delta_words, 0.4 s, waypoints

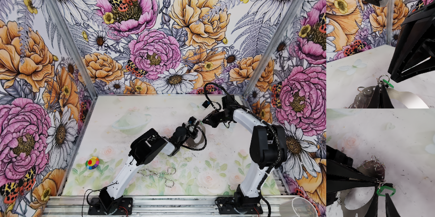R 247 776 562, -59 75 31, 60 15 78, 12. L 208 796 561, 70 1 71, 71 0 -70, 4. Camera 886, 0 76 65, 100 0 0

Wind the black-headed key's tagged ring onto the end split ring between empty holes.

R left 2 up 12 tipleft 1 open 1 L right 0 tipaway 0 close 3
